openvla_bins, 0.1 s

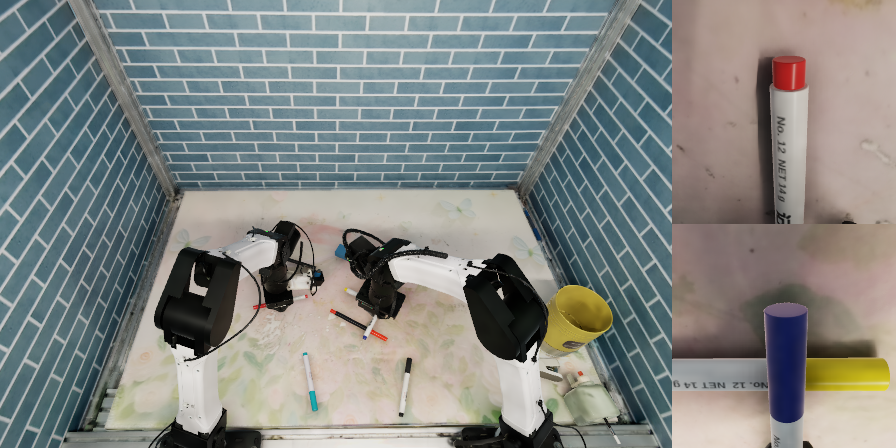R 102 223 918, -2 64 77, 87 39 -30, 10. L -145 200 956, -2 64 77, 24 75 -62, 39. Camera 880, 1 -63 -77

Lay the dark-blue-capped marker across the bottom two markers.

128 128 128 128 128 128 8 128 128 128 128 128 128 71
